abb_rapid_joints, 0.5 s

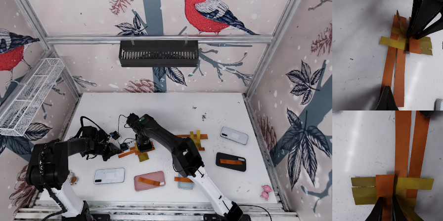R joints 47 148 137 -75 -8 -63, 335 84 22, -7 15 -99, 94 34 -1, 16. L joints 6 105 49 -20 46 55, 330 210 16, 22 -70 -68, -86 -47 20, 0. Camera -103 -53 912, 62 1 -78, 0 -100 -1
T_ROB_R: MoveAbsJ [46.8,148.4,137.2,-74.8,-7.9,-63.0], vmax, fine, tool0;
T_ROB_R: g_MoveTo 15.6;
T_ROB_L: MoveAbsJ [5.6,104.6,49.4,-20.4,46.3,55.2], vmax, fine, tool0;
T_ROB_L: g_MoveTo 0.0;

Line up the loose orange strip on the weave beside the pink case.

T_ROB_R: MoveAbsJ [46.9,147.7,136.9,-75.0,-7.7,-63.3], vmax, fine, tool0;
T_ROB_R: g_MoveTo 10.9;
T_ROB_L: MoveAbsJ [5.6,105.0,48.9,-21.1,44.3,55.2], vmax, fine, tool0;
